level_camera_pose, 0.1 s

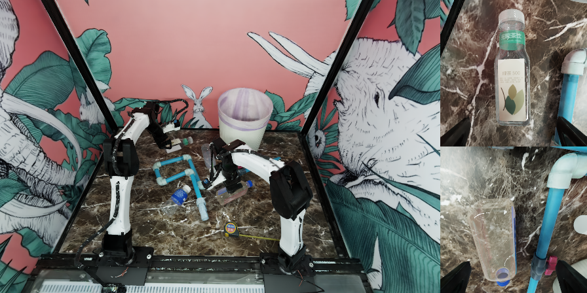R 47 781 466, -2 100 7, -45 -7 89, 91. L -266 791 721, 25 94 23, 47 9 -88, 92. Camera 882, 2 76 65, 100 -2 0
R512695366498600507455493589091 L433698430525594523547509412092

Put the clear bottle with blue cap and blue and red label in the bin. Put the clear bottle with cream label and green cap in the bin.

R514698361502600498454502589092 L433698430525594523547509412093
